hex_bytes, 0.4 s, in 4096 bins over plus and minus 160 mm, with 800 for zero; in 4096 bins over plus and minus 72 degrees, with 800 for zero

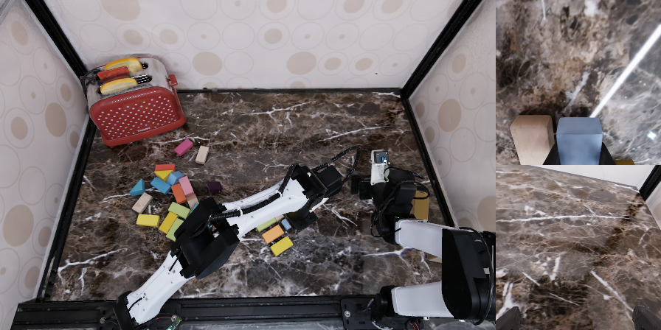R 377 773 398, 10 49 87, 98 -19 0, 93. L 140 806 262, 4 100 2, 53 0 -85, 28. Camera 836, 1 88 48, 100 -1 0

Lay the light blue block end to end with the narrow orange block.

8008008008008008000007FD80D8148077F5803D18
